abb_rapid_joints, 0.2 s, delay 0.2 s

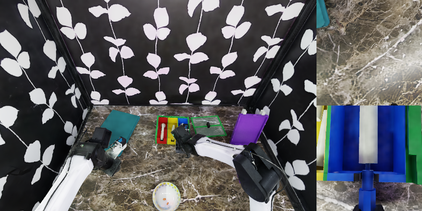R joints 39 115 76 -27 20 36, 390 -68 47, 51 -3 -86, -5 -100 1, 14. L joints -7 68 58 -66 6 23, 228 263 153, 21 -13 -97, -49 -87 1, 36. Camera -60 57 836, 70 2 -72, 2 -100 -1
T_ROB_R: MoveAbsJ [39.1,114.7,75.9,-27.2,19.9,36.0], vmax, fine, tool0;
T_ROB_R: g_MoveTo 13.9;
T_ROB_L: MoveAbsJ [-6.5,68.5,58.3,-66.3,5.6,22.8], vmax, fine, tool0;
T_ROB_L: g_MoveTo 35.6;

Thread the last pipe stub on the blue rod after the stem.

T_ROB_R: MoveAbsJ [39.9,113.1,74.1,-26.6,20.2,37.3], vmax, fine, tool0;
T_ROB_R: g_MoveTo 0.0;
T_ROB_L: g_MoveTo 36.0;
